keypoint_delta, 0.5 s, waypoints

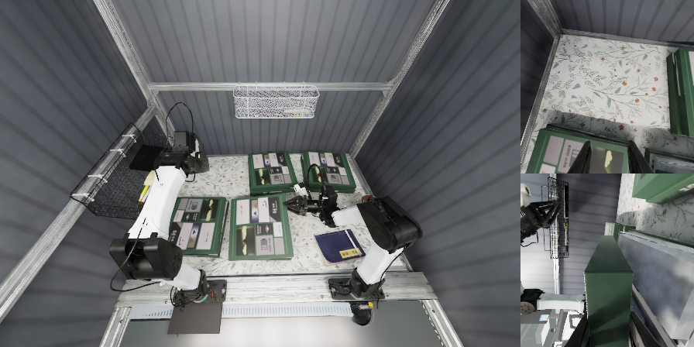R 117 675 358, -99 11 9, 12 98 12, 30. L -264 523 471, -12 77 63, 98 0 17, 29. Camera 798, 0 78 63, 100 1 0

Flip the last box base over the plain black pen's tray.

R499502508504530506497470498 L500500500504500501496500499
